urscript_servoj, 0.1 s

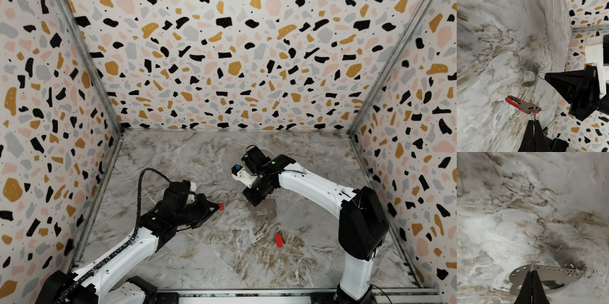R joints 39 111 89 -54 -4 -8, 321 -29 97, 15 21 -96, 73 -68 -3, 2. L joints -27 64 32 -4 25 -68, 262 96 140, 47 -70 -53, 22 -49 84, 2. Camera -115 75 875, 64 -2 -77, -1 -100 2
servoj([0.6743, 1.9287, 1.5597, -0.9473, -0.0726, -0.1309]) # right
rq_move(250) # right
servoj([-0.4745, 1.1178, 0.5592, -0.0741, 0.4333, -1.1820]) # left
rq_move(250) # left

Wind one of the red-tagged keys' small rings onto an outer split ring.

servoj([0.6846, 2.0120, 1.6357, -1.0164, -0.0299, -0.1129]) # right
rq_move(255) # right
rq_move(255) # left
